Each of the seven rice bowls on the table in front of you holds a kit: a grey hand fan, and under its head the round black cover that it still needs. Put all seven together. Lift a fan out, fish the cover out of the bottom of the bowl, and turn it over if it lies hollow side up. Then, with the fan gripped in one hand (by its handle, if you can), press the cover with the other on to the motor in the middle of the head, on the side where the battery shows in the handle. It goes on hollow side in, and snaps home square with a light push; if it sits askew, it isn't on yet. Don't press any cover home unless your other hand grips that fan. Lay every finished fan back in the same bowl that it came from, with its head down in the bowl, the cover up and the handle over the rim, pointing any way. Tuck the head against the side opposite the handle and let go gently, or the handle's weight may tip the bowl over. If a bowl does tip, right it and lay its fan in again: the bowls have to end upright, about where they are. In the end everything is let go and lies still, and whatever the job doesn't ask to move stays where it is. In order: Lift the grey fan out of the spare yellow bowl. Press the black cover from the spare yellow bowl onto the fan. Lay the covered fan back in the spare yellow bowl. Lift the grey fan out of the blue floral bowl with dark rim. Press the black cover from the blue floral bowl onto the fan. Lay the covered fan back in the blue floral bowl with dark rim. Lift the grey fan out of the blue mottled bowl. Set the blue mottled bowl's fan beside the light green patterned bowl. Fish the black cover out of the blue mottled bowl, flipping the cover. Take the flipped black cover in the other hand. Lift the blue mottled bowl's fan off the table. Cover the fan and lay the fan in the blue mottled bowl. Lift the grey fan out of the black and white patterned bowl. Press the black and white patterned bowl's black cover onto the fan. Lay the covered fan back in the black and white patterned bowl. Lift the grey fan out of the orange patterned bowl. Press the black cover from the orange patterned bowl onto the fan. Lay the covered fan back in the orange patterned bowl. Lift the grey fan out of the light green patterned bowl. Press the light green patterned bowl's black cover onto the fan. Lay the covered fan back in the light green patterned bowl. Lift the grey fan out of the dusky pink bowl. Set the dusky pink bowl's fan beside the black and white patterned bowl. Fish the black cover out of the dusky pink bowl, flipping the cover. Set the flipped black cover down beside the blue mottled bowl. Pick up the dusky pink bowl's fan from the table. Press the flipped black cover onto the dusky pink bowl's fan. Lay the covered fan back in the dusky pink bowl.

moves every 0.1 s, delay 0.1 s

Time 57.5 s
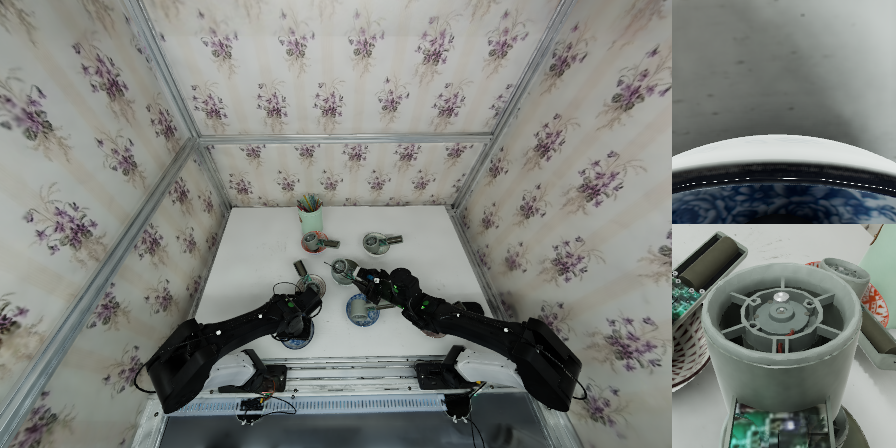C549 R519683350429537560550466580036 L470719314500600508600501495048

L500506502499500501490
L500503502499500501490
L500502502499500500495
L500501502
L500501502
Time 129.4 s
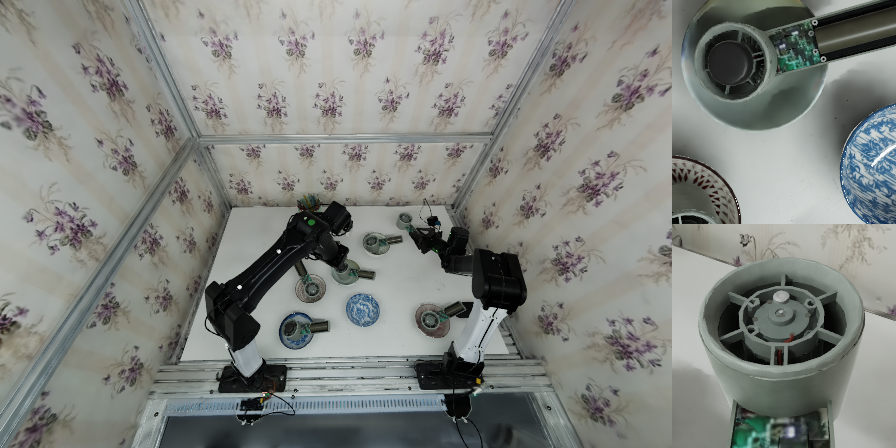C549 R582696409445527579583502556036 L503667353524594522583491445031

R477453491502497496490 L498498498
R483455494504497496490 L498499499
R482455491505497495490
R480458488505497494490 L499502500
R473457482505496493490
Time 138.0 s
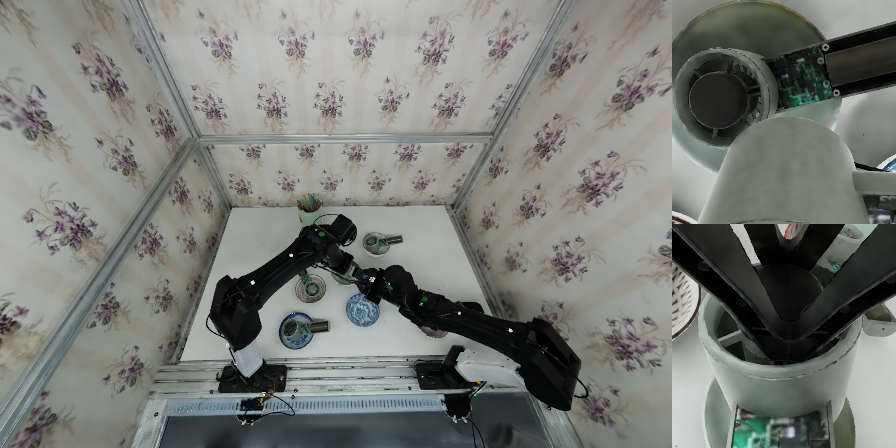C549 R520684350438547563548460578036 L507680357524594525583494445031

R499496501 L498493499
R500497501 L499494499
R501498501 L500496499
hold
R502502501
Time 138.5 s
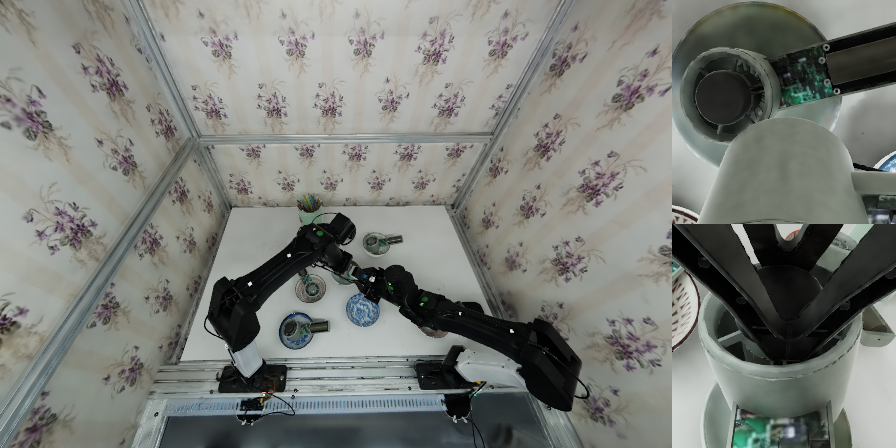C549 R520682350437545563548459577036 L506679357525593526583494445031

R501502501
R501502501
R501502501
R501502501
R501502501
R502503501
R501503501 L500501500500500500514
R501502500 L500501500500500500507
R501502501 L500501500500500500505
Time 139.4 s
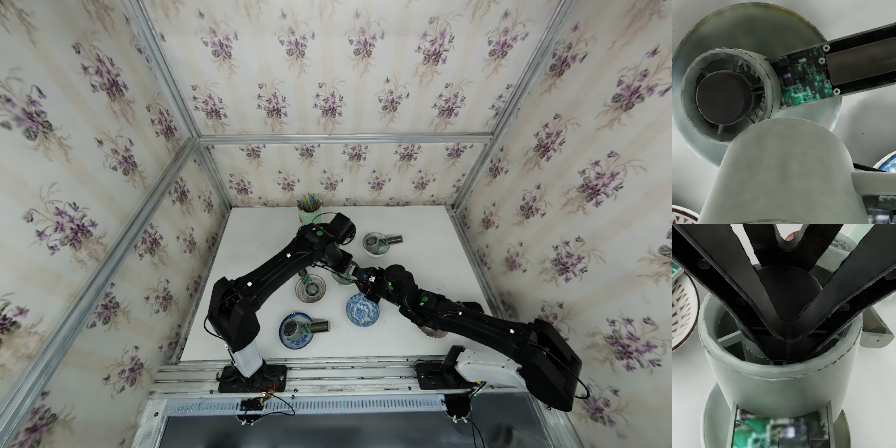C549 R520682350437545563548459577036 L506678357524593527583494445035

R502504500 L502501499
R502505499 L502501499
R502506499 L502501499
R502506499 L502501499
R502506499 L499492496
R502505499 L496483493
R502505499 L489471488500504500500
R502506499 L483459483500508502500
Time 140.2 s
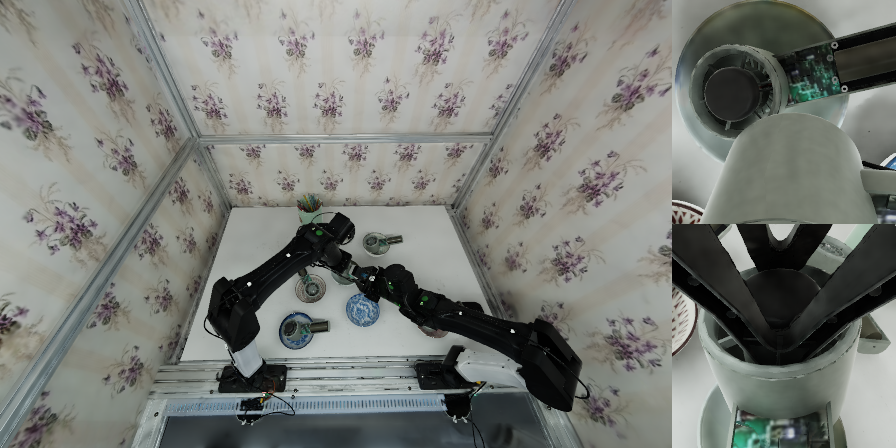C549 R519680351436544563549459577036 L505678357523594526584495446037

R504509500498502498490 L484461483501508501500
R506514499497502496490 L480471485501514504500
R508518499495503494490 L475483486501519507500
R513521493492502495490 L472491490501523511500
R517523487489502495490 L472494491502526512500
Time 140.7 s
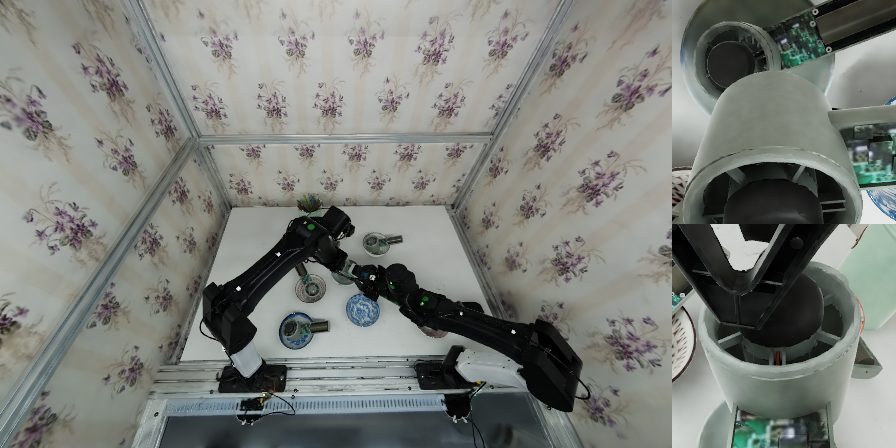C549 R518678351434540563549459577036 L501671353524595522575497434037

R524526476484502497490 L474494492503526511500
R530529469480502499490 L475494492503526510500
R528533470479502498490 L478494493502521508500
R529537468477501498490 L478495492502521509500
R531540466475501497490 L476496491502522510500
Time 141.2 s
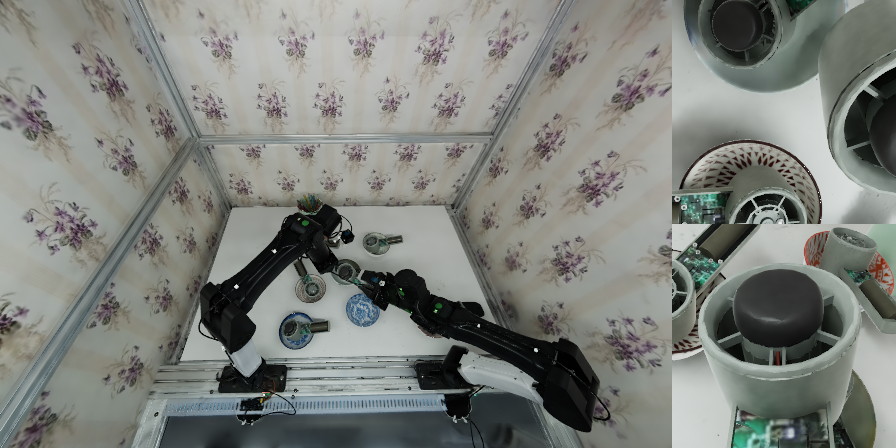C549 R524679343433545559549468581036 L495672352519597518555505417037

R528537470477501497490 L478496492501519508500
R526535469477501497490 L473498492501520510500
R525536468477501497490 L470499492501522511500
R526537468477501497490 L465501491501525512500
R525536470478501497490 L462501491502527513500
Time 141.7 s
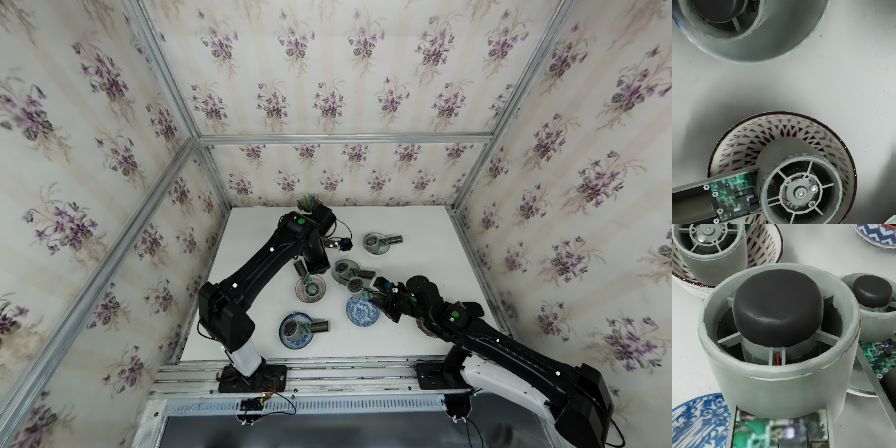C549 R532685333432555548550487586036 L489674352515598514529509405037

R520532476481501496490 L457501492502528514540
R516529479484500496490 L455500493502529514540
R511526484487500496490 L453501494502529514522
R509524488489501496490 L453502493502529514500
R508522491491501496490 L456502493502530514500
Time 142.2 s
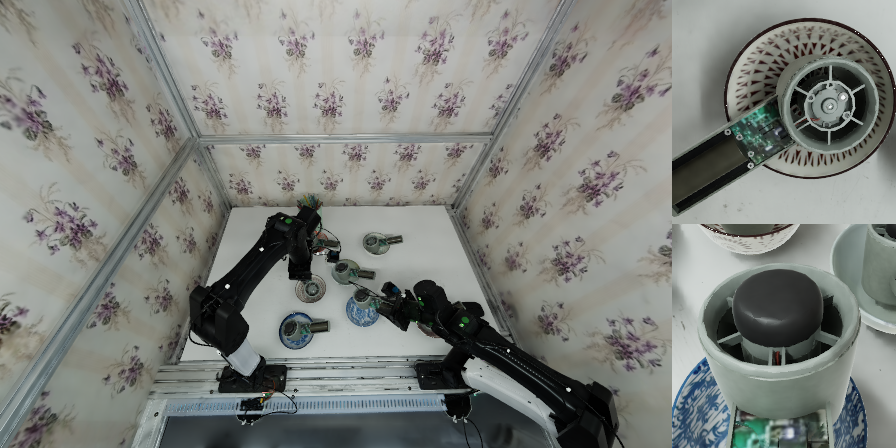C549 R537688327431560541550497587036 L476677352506599512497512401077

R507520492492501496490 L459501494502530514500
R507520493493501496490 L466501495502530514500
R507519493493501496490 L471501496502530514500
R506517494494501497490 L484501497502529514500
R504510496496501498490 L494501498503528513500
